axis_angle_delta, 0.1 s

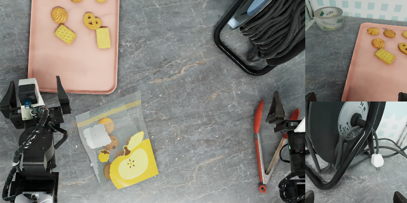R 365 -316 117, 99 -3 -16, -1 -99 16, 92. L 389 314 86, 92 13 -36, 14 -99 0, 92. Camera 293 209 854, 8 -21 -98, -1 -98 20

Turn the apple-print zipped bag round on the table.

right position: -0.1 1.3 0.1; rotation: -0.26 0.29 0.92 3.4; gripper: 5.2
